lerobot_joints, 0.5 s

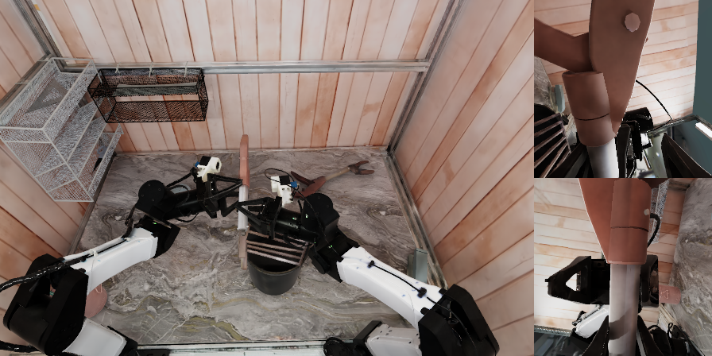R joints 35 72 42 31 -34 84, 267 -1 304, 35 94 2, 11 -2 -99, 22. L joints -26 88 50 56 55 -97, 304 3 327, 13 -98 17, -16 15 98, 64. Camera -120 -57 884, 64 -1 -77, -2 -100 -1
{"right_j1.pos": 35.0, "right_j2.pos": 71.8, "right_j3.pos": 42.4, "right_j4.pos": 30.9, "right_j5.pos": -34.3, "right_j6.pos": 84.2, "right_grip.pos": 23, "left_j1.pos": -25.6, "left_j2.pos": 88.0, "left_j3.pos": 50.1, "left_j4.pos": 56.3, "left_j5.pos": 54.9, "left_j6.pos": -97.0, "left_grip.pos": 69}

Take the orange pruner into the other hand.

{"right_j1.pos": 34.9, "right_j2.pos": 71.4, "right_j3.pos": 42.4, "right_j4.pos": 32.8, "right_j5.pos": -34.1, "right_j6.pos": 84.0, "right_grip.pos": 0, "left_j1.pos": -25.7, "left_j2.pos": 88.5, "left_j3.pos": 58.2, "left_j4.pos": 38.9, "left_j5.pos": 51.5, "left_j6.pos": -95.5, "left_grip.pos": 100}
